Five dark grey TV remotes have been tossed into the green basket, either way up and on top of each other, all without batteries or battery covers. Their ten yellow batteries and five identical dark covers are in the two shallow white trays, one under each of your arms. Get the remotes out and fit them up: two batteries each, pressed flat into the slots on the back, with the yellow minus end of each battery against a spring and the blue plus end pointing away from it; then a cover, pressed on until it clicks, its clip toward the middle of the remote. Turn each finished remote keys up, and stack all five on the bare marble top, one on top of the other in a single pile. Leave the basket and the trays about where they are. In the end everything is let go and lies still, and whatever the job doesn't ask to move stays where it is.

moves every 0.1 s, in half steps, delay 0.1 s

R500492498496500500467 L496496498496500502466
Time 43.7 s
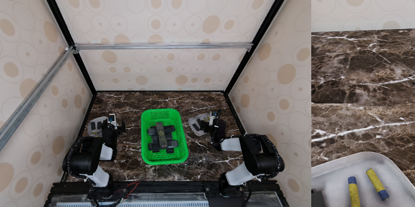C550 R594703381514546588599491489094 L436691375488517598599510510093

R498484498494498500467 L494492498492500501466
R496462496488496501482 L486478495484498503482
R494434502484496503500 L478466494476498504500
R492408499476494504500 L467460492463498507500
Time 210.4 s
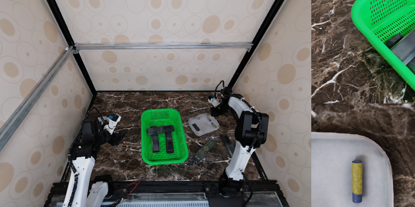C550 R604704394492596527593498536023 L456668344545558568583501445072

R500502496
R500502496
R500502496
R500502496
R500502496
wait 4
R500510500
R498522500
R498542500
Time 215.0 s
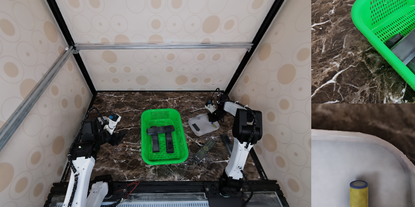C550 R603720393491597521593501536010 L456668344545558568583501445072

R502438502
R509426487500504498492
R514418469498506496492
R524416446494508494492
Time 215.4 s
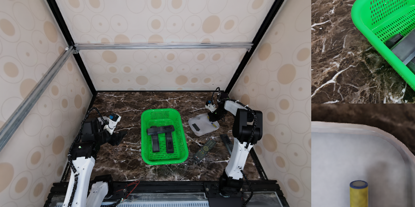C550 R603717391491598518593502535010 L456668344545558568583501445072

R533420430495510492492
R533438426493510491492
R539456413486512493492
R541466409484512493492
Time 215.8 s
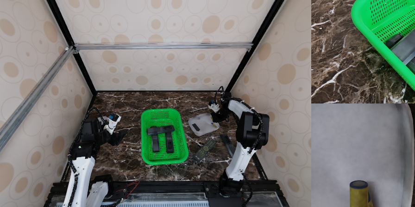C550 R606710382495599514595500532010 L456668344545558568583501445072

R541466403482512493492
R531466428490508493492
R529462428490506493492
R530466422488506493492
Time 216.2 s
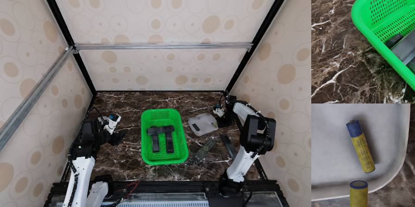C550 R611708371498600507596500527010 L456668344545558568583501445072

R537466408486508493492
R529468428488506493492
R527472432490504493492
R523480437490502495492
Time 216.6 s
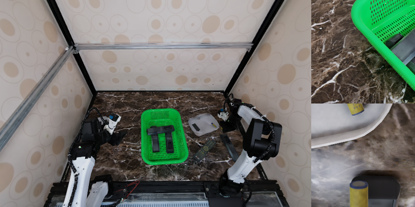C550 R615706361501600501597498523010 L456668344545558568583501445072

R521484433490502495492
R522482441490502495492
R517484453494502496492
R513488461
